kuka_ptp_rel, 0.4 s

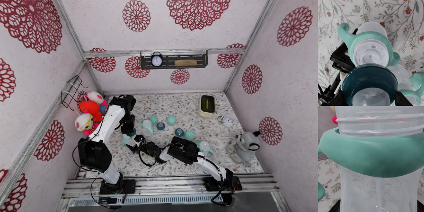R joints 65 148 76 70 6 1, 271 253 46, 50 87 -2, 87 -50 0, 76. L joints -15 94 90 -86 0 -107, 274 231 187, 0 0 -100, 100 3 0, 61. Camera -138 54 895, 64 0 -76, -3 -100 -2

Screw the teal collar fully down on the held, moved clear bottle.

R: PTP_REL {A1 0.00, A2 0.02, A3 0.00, A4 0.07, A5 -0.33, A6 0.00}
R: GRIP(64.3)
L: PTP_REL {A1 4.30, A2 -2.49, A3 -5.22, A4 4.79, A5 0.14, A6 1.76}
L: GRIP(56.4)
